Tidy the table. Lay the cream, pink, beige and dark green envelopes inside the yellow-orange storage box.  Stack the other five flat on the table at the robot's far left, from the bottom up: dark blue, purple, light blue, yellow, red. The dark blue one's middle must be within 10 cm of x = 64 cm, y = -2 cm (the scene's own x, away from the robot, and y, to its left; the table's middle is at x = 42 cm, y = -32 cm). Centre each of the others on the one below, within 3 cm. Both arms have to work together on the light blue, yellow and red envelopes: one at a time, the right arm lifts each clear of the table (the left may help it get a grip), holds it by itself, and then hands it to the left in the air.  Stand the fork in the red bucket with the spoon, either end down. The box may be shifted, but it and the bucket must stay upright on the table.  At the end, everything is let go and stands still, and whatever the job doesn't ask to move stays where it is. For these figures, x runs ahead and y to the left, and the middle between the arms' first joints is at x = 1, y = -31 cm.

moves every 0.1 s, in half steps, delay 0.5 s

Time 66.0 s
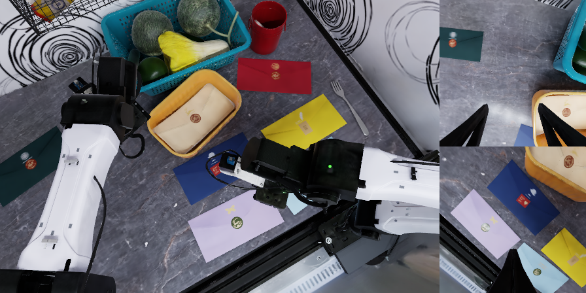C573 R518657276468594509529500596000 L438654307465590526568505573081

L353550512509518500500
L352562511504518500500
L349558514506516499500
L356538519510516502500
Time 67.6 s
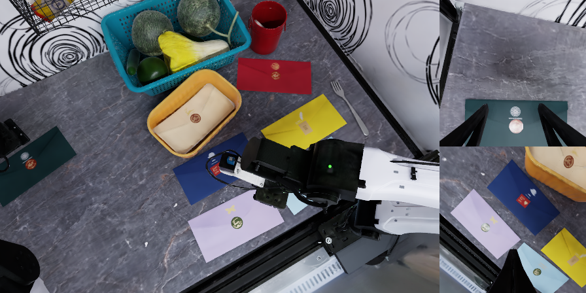C573 R518657276468594509529500596000 L363676304468589531576504565081

L496498500
L496498500
L497500499
hold
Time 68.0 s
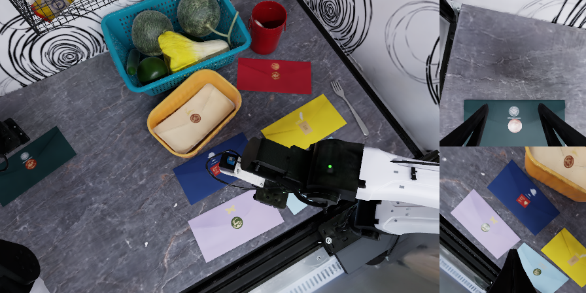C573 R518657276468594509529500596000 L363675304470590532577503564081

hold
L496518509503500501500
L491534516
L491546516
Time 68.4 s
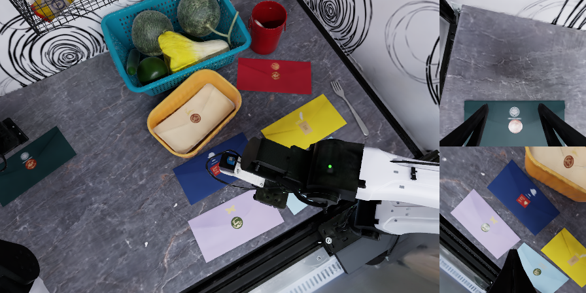C573 R518657276468594509529500596000 L363675304470589533577502564081

L491546514
L494532510
L494520510506502503500
L499528503503502501500
L503536496497502499500
L511534490496500497500
